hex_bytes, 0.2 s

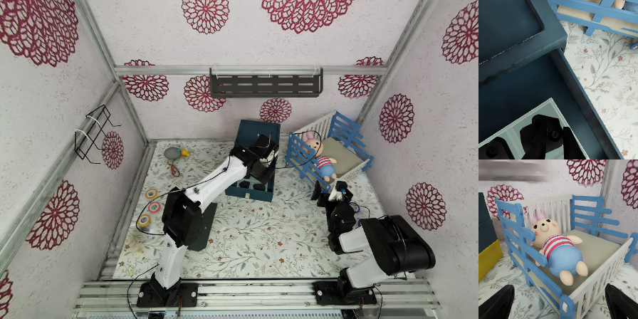R 368 739 478, 14 4 99, 99 1 -14, 94. L 100 703 506, 33 86 39, 76 0 -64, 16. Camera 882, 0 77 64, 100 0 0

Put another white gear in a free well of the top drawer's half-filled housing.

800800800800800800000800800800800800800C6B
